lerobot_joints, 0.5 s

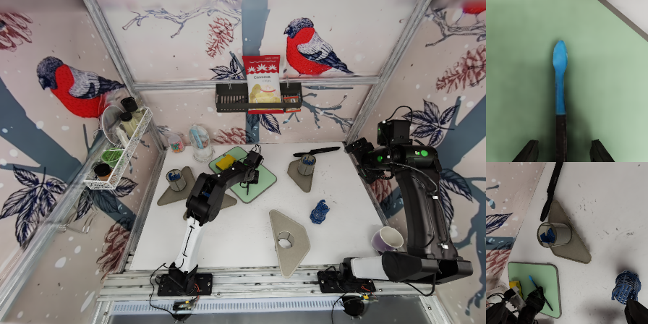R joints -4 78 102 -75 -4 57, 317 -321 338, 61 2 -79, -69 -48 -54, 88. L joints -32 130 98 -29 -11 -20, 480 45 27, 49 -8 -87, -15 -99 0, 39. Camera -131 70 880, 65 1 -76, -1 -100 -2
{"right_j1.pos": -4.4, "right_j2.pos": 78.0, "right_j3.pos": 102.2, "right_j4.pos": -75.3, "right_j5.pos": -3.9, "right_j6.pos": 57.3, "right_grip.pos": 99, "left_j1.pos": -31.6, "left_j2.pos": 130.2, "left_j3.pos": 98.2, "left_j4.pos": -29.2, "left_j5.pos": -10.7, "left_j6.pos": -20.2, "left_grip.pos": 44}

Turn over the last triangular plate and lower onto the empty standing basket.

{"right_j1.pos": -4.4, "right_j2.pos": 78.0, "right_j3.pos": 102.2, "right_j4.pos": -75.3, "right_j5.pos": -3.9, "right_j6.pos": 57.3, "right_grip.pos": 100, "left_j1.pos": -32.7, "left_j2.pos": 123.1, "left_j3.pos": 102.0, "left_j4.pos": -39.1, "left_j5.pos": -11.6, "left_j6.pos": -21.5, "left_grip.pos": 45}
